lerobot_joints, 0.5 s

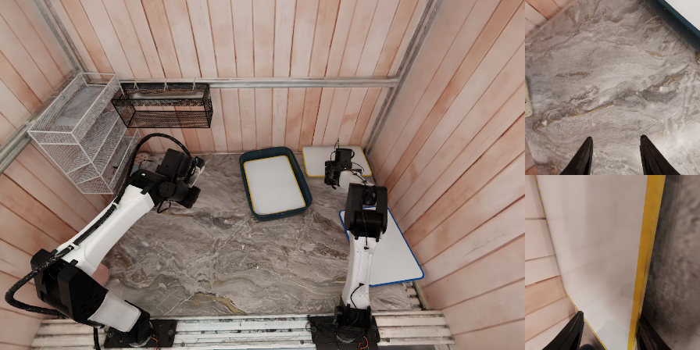R joints -7 135 98 -9 -5 85, 604 -366 30, 70 1 -71, -71 2 -70, 49. L joints -24 89 86 -57 -10 8, 364 177 211, 50 -3 -86, -43 -88 -22, 45. Camera -114 -60 881, 64 -1 -77, -2 -100 0
{"right_j1.pos": -6.9, "right_j2.pos": 134.6, "right_j3.pos": 98.1, "right_j4.pos": -9.3, "right_j5.pos": -5.2, "right_j6.pos": 85.5, "right_grip.pos": 52, "left_j1.pos": -24.0, "left_j2.pos": 89.4, "left_j3.pos": 85.6, "left_j4.pos": -56.6, "left_j5.pos": -10.1, "left_j6.pos": 8.3, "left_grip.pos": 48}

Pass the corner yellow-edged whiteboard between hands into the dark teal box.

{"right_j1.pos": -7.1, "right_j2.pos": 132.4, "right_j3.pos": 83.3, "right_j4.pos": 24.2, "right_j5.pos": -6.7, "right_j6.pos": 87.4, "right_grip.pos": 0, "left_j1.pos": -24.0, "left_j2.pos": 89.4, "left_j3.pos": 85.6, "left_j4.pos": -56.6, "left_j5.pos": -10.1, "left_j6.pos": 8.3, "left_grip.pos": 48}
